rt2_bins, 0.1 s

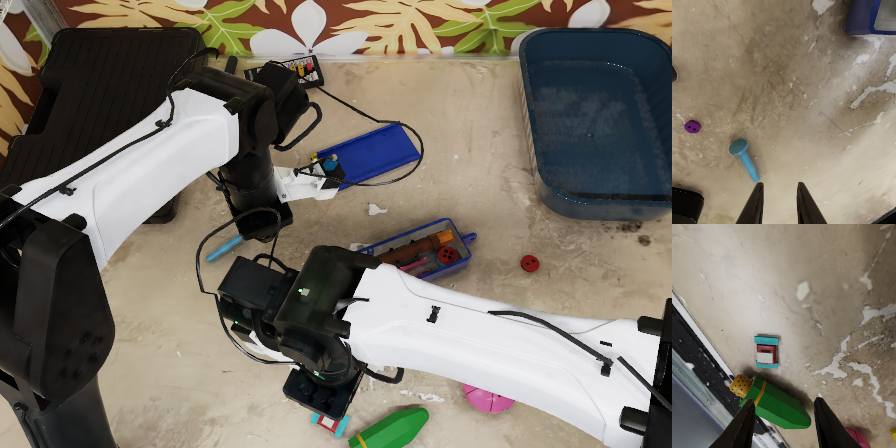R 136 52 90, -9 1 -100, 92 -39 -8, 43. L 339 157 92, -3 3 -100, -90 -43 1, 24. Camera 18 24 703, 47 5 -88, 3 -100 -4

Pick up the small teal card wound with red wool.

0 126 131 126 121 129 126 135 129 133 129 128 127 128 191
